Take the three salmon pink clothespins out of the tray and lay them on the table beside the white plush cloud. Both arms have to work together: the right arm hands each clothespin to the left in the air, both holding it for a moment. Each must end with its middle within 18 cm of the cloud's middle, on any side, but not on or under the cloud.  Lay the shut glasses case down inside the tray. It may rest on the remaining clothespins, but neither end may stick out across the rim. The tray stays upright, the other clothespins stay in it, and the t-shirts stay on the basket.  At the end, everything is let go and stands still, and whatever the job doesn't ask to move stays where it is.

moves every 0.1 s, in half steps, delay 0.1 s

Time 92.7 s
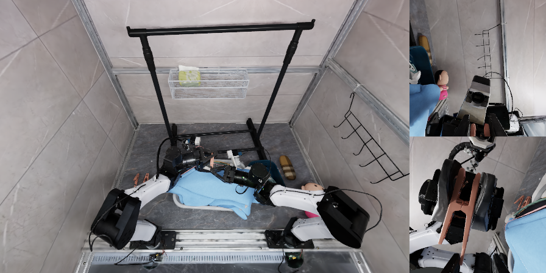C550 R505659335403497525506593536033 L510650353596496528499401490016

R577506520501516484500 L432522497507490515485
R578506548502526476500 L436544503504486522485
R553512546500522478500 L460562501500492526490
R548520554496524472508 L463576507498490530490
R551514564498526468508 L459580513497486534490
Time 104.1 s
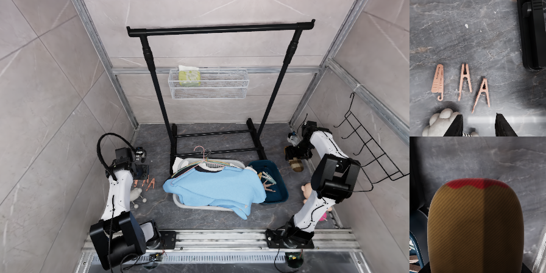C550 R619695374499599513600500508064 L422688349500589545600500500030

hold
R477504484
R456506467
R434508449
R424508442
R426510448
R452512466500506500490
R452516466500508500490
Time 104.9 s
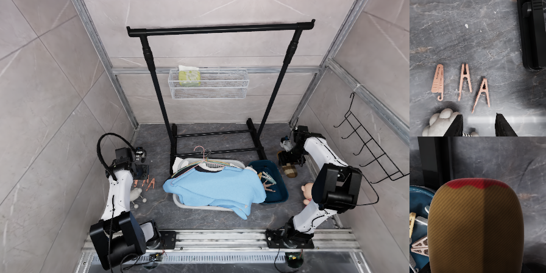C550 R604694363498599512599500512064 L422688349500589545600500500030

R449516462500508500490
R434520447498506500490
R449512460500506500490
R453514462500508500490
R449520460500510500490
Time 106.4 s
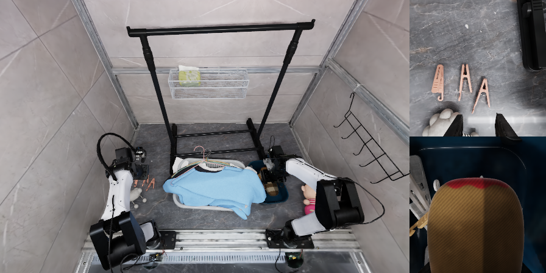C550 R584711348498599513600500510064 L422688349500589546600500500030

R502522498498502498513
R502524494496502498512
R503524490494502498500
R503522488494502498500
R501516490
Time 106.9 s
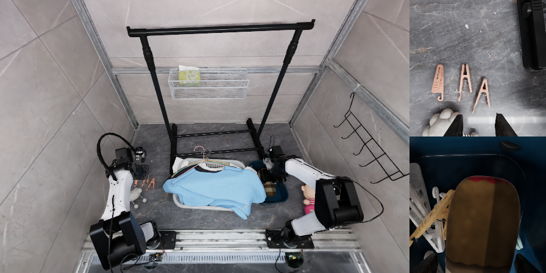C550 R584713349499599514600500509076 L422688349500589546600500500030

R500508496
hold
R500476498
R500450498
R502410494
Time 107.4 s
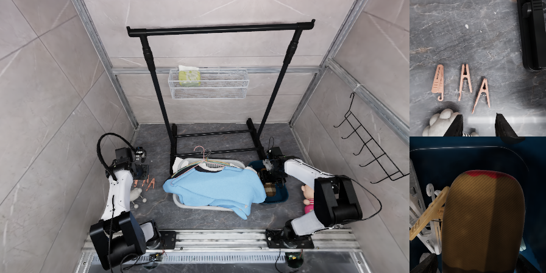C550 R584713348500599512600499509076 L422688349500589546600500500030

R506374494
R516356481
R525358462
R522406456492500499500
R517450459490498499500
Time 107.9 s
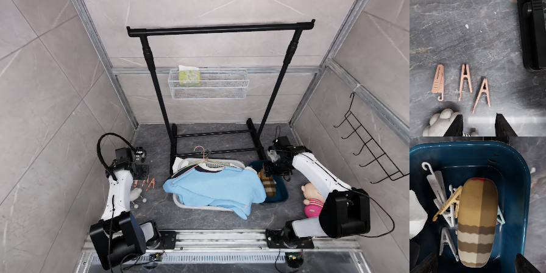C550 R586689349499598517600500507076 L422688349500589546600500500030

R508484469490496499500
R506490480494498500500
R505488488
R505488492
R504486494
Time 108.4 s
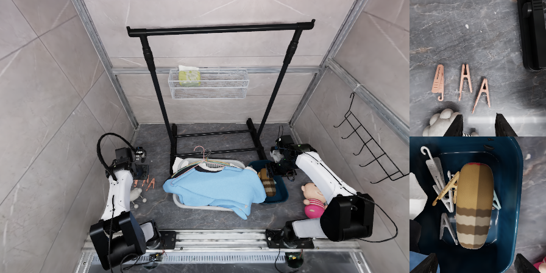C550 R586689345500599512600499508076 L422688349500589546600500500030

R502486498
R500488502
R498492506
R498496504
hold
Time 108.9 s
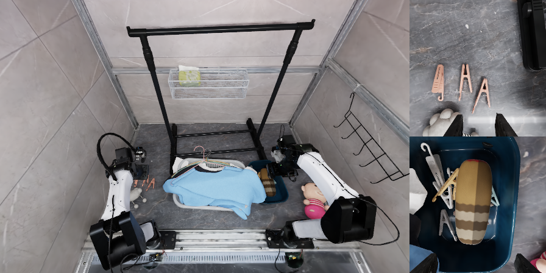C550 R587687344500599513600499509076 L422688349500589546600500500030

hold
hold
hold
hold
hold
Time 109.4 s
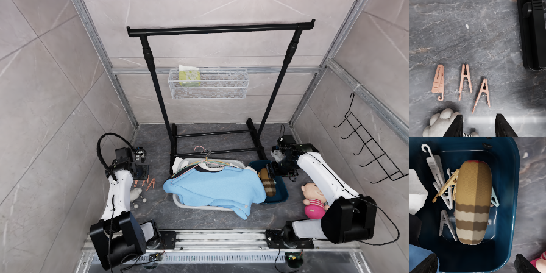C550 R587687344500599513600499509076 L422688349500589546600500500030

hold
hold
hold
hold
hold
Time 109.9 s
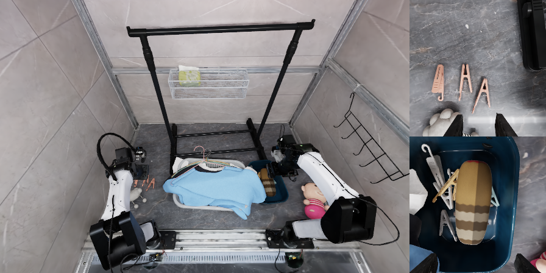C550 R587687344500599513600499509076 L422688349500589546600500500030

hold
hold
hold
hold
hold
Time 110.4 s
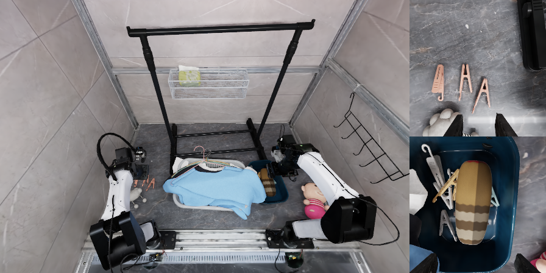C550 R587687344500599513600499509076 L422688349500589546600500500030

done
